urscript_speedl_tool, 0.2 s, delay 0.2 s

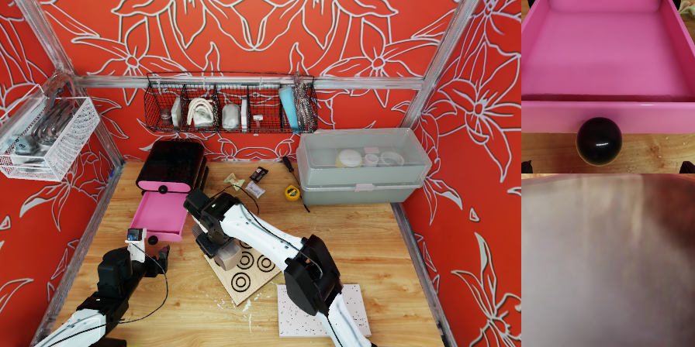R -132 758 379, -15 98 16, 72 0 70, 65. L -341 781 376, 6 49 87, 100 0 -6, 92. Camera 877, 0 75 66, 100 1 0

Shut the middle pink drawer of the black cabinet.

speedl(in_tool([0.002, 0.001, 0.001, 0.00, 0.00, 0.00]), a=5) # right
rq_move(190) # right
speedl(in_tool([0.000, 0.000, 0.001, 0.00, 0.00, 0.00]), a=5) # left
rq_move(1) # left
